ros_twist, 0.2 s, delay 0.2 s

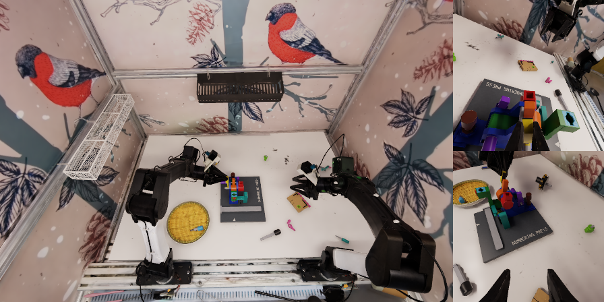R 282 -210 180, 37 77 -53, 90 -44 -1, 35. L 337 73 148, -10 -97 -23, -92 -1 40, 10. Camera -119 63 883, 64 0 -77, -2 -100 -1

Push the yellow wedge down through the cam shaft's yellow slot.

right_twist: {linear: {x: 0.000, y: 0.000, z: 0.000}, angular: {x: 0.00, y: 0.00, z: 0.00}}
right_gripper: {position: 0.035}
left_twist: {linear: {x: -0.007, y: 0.001, z: 0.005}, angular: {x: 0.01, y: -0.15, z: -0.02}}
left_gripper: {position: 0.004}
